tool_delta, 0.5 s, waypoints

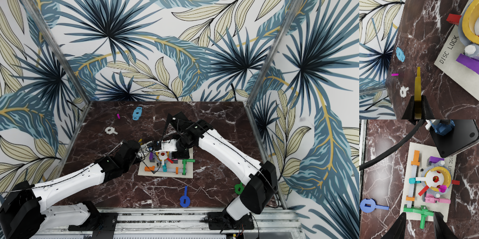R -21 691 351, -41 91 7, -10 -13 99, 38. L -205 747 417, 6 59 80, 37 73 -57, 8. Camera 890, 1 79 62, 100 -1 0

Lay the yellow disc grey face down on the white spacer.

R500501501500500501499 L538515517483527449492
